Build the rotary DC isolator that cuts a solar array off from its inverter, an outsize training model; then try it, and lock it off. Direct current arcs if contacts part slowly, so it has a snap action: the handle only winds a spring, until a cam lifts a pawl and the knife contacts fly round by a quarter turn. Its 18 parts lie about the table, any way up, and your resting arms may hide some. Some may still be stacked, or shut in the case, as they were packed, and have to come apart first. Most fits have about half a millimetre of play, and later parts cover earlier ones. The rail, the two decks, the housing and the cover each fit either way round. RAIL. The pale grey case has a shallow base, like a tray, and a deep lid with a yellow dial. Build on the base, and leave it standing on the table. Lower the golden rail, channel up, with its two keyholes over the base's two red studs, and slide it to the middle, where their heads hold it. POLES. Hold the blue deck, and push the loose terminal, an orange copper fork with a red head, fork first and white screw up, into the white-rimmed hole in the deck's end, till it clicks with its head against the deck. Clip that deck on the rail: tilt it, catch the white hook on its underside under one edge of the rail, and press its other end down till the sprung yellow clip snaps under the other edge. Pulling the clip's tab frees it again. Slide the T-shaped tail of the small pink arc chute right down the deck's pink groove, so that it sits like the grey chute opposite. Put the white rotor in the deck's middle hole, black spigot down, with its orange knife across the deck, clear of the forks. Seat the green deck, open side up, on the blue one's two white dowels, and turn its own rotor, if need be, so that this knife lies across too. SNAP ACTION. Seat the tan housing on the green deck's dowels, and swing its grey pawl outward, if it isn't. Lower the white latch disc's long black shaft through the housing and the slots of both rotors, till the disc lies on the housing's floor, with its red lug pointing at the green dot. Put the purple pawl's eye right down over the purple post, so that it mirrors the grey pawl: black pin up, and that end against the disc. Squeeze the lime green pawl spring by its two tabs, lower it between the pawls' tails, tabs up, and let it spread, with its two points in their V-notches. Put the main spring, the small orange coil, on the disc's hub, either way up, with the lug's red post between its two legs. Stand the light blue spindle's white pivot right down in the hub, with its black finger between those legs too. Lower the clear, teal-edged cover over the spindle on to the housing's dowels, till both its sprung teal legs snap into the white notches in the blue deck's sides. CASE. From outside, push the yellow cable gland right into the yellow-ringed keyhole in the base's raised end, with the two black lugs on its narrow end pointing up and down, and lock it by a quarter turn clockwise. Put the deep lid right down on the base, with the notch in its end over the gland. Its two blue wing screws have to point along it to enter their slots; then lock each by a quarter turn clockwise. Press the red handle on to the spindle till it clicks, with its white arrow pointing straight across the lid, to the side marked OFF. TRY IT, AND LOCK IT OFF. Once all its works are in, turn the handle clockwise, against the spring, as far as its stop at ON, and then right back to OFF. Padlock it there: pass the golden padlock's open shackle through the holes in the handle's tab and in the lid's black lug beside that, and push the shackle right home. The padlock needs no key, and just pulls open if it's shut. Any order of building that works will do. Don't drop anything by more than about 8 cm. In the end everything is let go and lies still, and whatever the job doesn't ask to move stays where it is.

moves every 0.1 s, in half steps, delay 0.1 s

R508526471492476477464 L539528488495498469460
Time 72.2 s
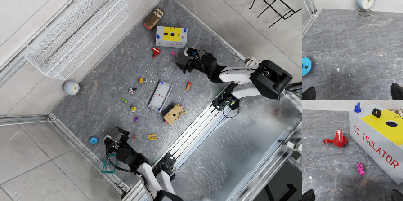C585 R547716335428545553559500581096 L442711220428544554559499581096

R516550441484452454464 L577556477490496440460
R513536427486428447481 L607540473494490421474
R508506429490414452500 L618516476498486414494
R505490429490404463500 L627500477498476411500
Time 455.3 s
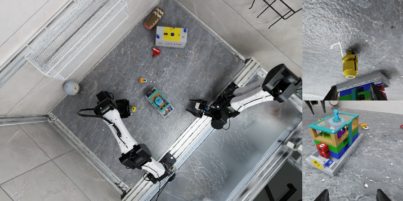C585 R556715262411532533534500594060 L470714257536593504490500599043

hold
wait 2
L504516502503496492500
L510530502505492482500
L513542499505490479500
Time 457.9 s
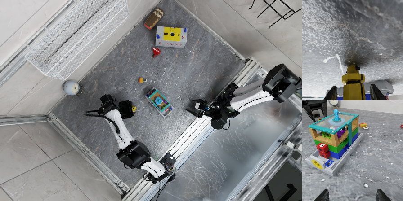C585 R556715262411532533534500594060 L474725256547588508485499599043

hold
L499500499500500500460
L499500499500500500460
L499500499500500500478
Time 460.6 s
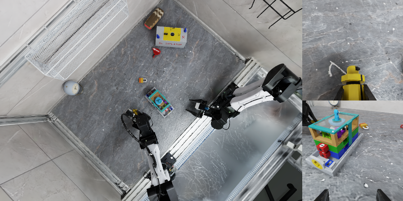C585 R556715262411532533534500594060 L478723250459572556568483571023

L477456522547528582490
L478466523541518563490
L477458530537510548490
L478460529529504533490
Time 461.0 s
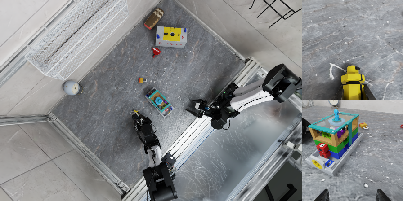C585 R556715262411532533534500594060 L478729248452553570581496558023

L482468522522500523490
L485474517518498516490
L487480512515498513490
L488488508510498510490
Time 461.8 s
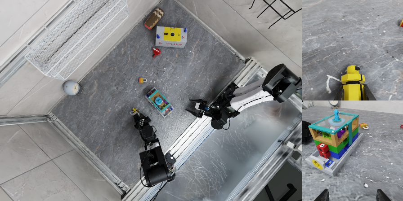C585 R556715262411532533534500594060 L477730251449542575583499556023

L493496498500498506490
L494496500500498506490
L494496500500498506490
L494496500
L494496500
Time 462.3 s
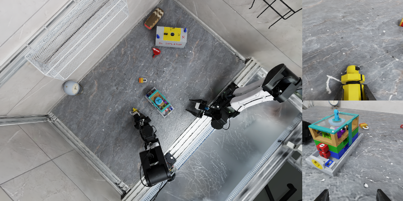C585 R556715262411532533534500594060 L477730251449541576583499556023

L494496500
L497496500
L497496500
L497496500
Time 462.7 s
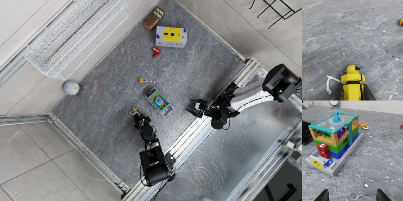C585 R556715262411532533534500594060 L477730251449541576583500556023

L494496500
L494496500
L499496501
L500496503
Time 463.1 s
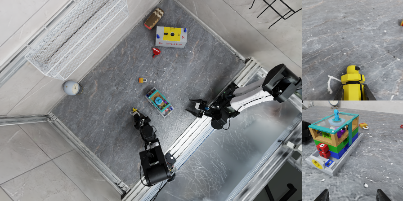C585 R556715262411532533534500594060 L477730251448541575583501556023

L500496503
L499496501
L500496503
L500496503503500500520
L503496503503500500520
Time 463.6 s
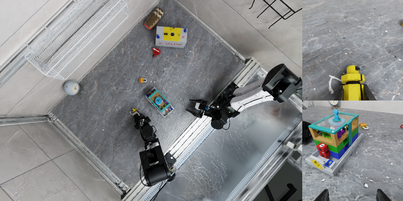C585 R556715262411532533534500594060 L476730251448541575582501557024

L500496503503500500518
L500492503
L498492504
L501492504
L509514489485502490500
L515534475468502481500
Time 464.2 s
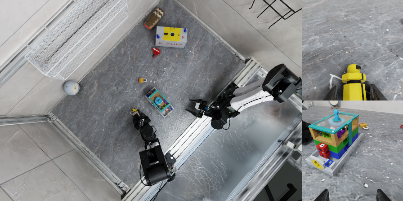C585 R556715262411532533534500594060 L476730251447542574582501557042

L519528471457504472500
L521518469453504468500
L516504476454502466500
L509492483457500466500
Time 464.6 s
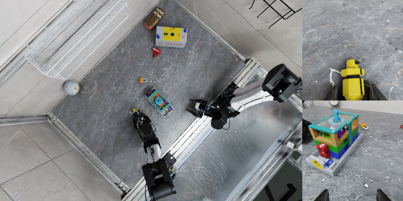C585 R556715262411532533534500594060 L477729249452556568583502556042

L505488490465500472500
L502486493472500477500
L506496489481500483500
L506498489488500487500
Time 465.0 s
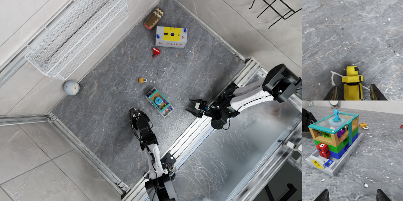C585 R556715262411532533534500594060 L477726250459569559583502556042

L506496492495498491500
L501488499
L498480504
L497478508507498499500
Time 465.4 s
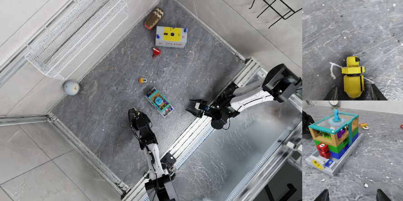C585 R556715262411532533534500594060 L478728248462575554583502556042

L495478510507500499500
L496484507
L497492503
hold
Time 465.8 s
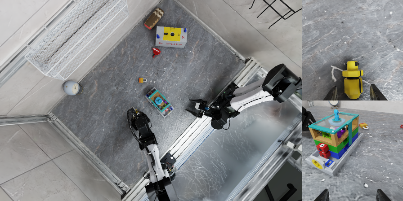C585 R556715262411532533534500594060 L477726249462574556583500556042

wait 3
L499504501500498503500
L496508504500498506500
L494512506500496506500
L496518507500496506500
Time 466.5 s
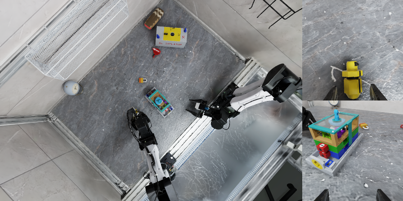C585 R556715262411532533534500594060 L477725249462573556583500556042

L494524506500496506500
L496528504498496504500
L497524503
L499520501
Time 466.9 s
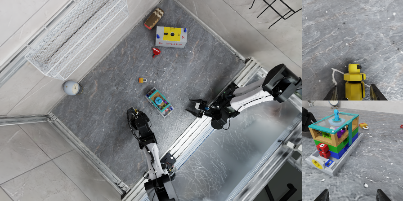C585 R556715262411532533534500594060 L476727250461573556582500557042

L500516500
L501514499
L501516499
L501516499
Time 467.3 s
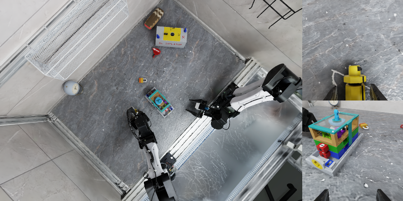C585 R556715262411532533534500594060 L476727250460573556582500558042

L503516497
L503510494
L502506496
L500504497
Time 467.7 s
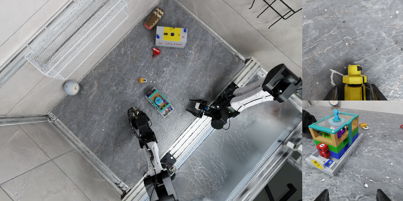C585 R556715262411532533534500594060 L476729250459573555581502558042

hold
L501502499500500500460
L501502499499500501460
L501502499499500501477
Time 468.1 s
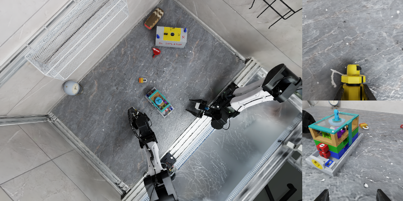C585 R556715262411532533534500594060 L476729250459572555581502558024

L501502499499500499477
L501502499499500499477
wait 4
R515524507524486464500 L504484493
R529546516544472428500 L510466488496500496490
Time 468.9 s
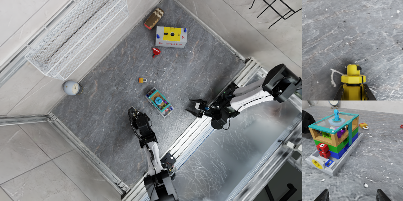C585 R556716262411533533534498594060 L476729250458572555581502558024

R529536516549458404500 L520454484502498493490
R528526515547448392500 L527444488509498492490
R531520512536436389500 L547452480516494488490
R539520510524426386500 L569472462517492481490
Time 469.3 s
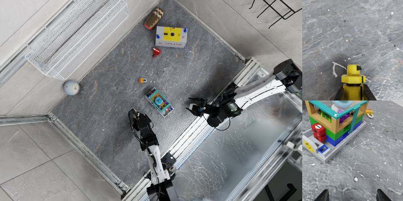C585 R556715265423557530517473595060 L479724248460573556581499559024

R542520504506416395500 L595488437521490472490
R543512495488410403500 L607490426524486467490
R539506488468406423500 L616478437534484463490
R533498482451404439500 L619470448539482460490
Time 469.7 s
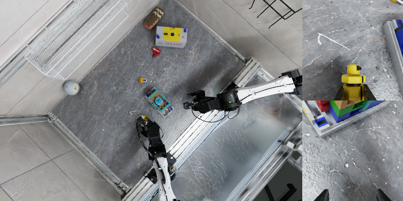C585 R557714271451586515476471593060 L495721239468571563579483559024

R526488481437408469500 L624470471542484452490
R516478479427412490500 L623472488541486445490
R509472480423422518500 L616486506531486443490
R500464483421432539500 L610492517527486441490
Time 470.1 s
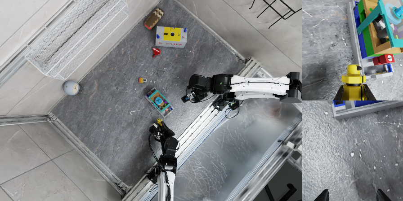C585 R559714277469593480446500584060 L519718234485563576572454552023

R497462489426448562500 L591490529525486448490
R492456491431460576500 L578484533525488451490
R495460491443476582500 L554482537525490462490
R503470489448486579500 L540486539522492471490
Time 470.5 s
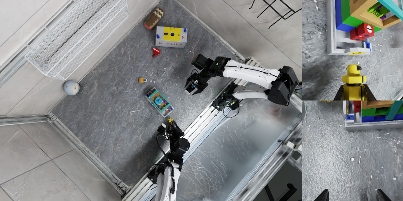C585 R558713283457574448431509571060 L535721236498561579559437551023

R506476483460494565500 L516498537517492483490
R505476485467500553500 L502506534513492490490
R499472482476500539500 L495502527513494493490
R498474480478498526500 L497498523511496495490
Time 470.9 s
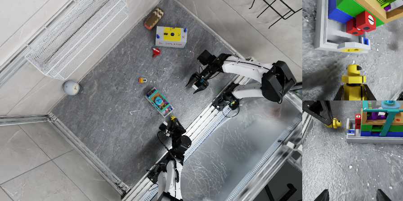C585 R560714284441553439428500570060 L538725239500560580553432551023

R498476480480498516500 L494498517510498496490
R501480480480498511500 L494504511509498497490
R502480482480500508500 L496502507506500497490
R502482482480502505500 L498494507507500499490
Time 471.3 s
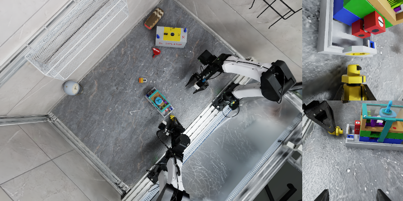C585 R559713284438548438427495569060 L537728240499560580552432551023

R503484483482502504500 L501484510509500497490
R505486485486502502500 L501486510507500499490
R503490492490500501500 L500488508507500499490
R502494496494500500500 L500488508
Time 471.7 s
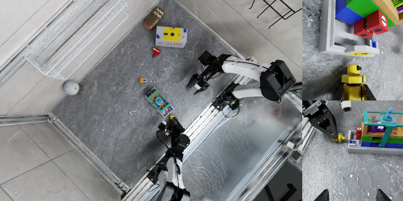C585 R559711282437543435428497569060 L537728240499559581552431551023

L500490506
L498494504
hold
hold
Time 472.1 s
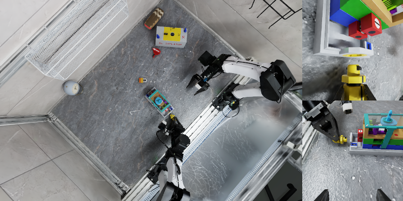C585 R560710282437541434428500569060 L537726241500557582551429549023

hold
hold
hold
L499502501
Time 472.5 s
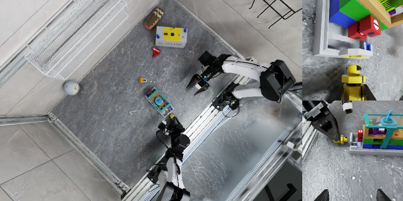C585 R560710282437541434428500569060 L537726241500557583551429549023

L496500504
L496500507
L497500508
L501500510499500501490
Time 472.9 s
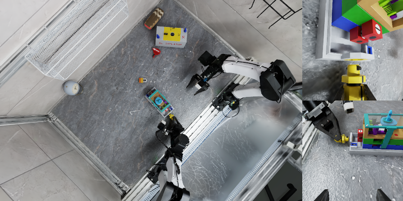C585 R559710282437541434428499569060 L536726242498557582551430549023

L501498513
L504496513
L505492514
L510490513
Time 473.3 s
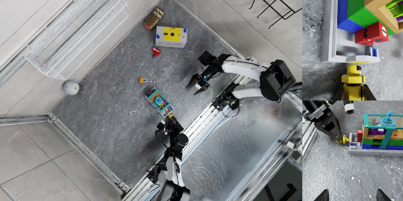C585 R559710282437541434428499569060 L535728241497558582552431551023

L510490513
L508490512
L508490512
L508492509
L506498506
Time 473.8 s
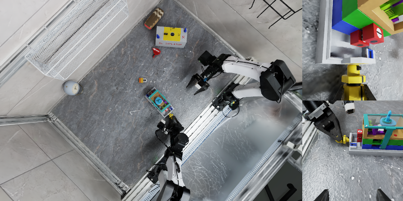C585 R559710282437541434428499569060 L535726243497557582552430550023

hold
L501504499
L500504497
hold
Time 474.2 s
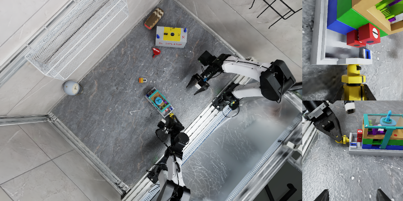C585 R559710282437542434428499569060 L536726243498557582551430549023

hold
L499502501
L496502504500502500490
L493502507
L491500508
L491496511
L487496515
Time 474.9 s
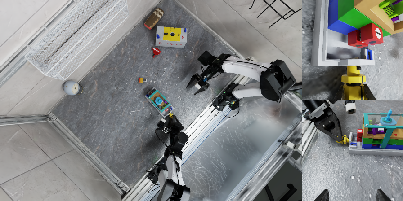C585 R559710282437542435428499569060 L535727244499558582552431549023

L484496518
L480496519
L480496519504494499490
L478496518504492502490
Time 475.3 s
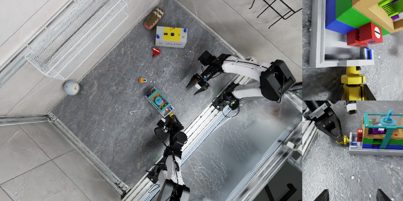C585 R559710282437542435428499569060 L536727244502558582553430548023

L480496516504490502490
L478496515504490502490
L478496515504490502490
L478496515504490502490
L478496515504490502490
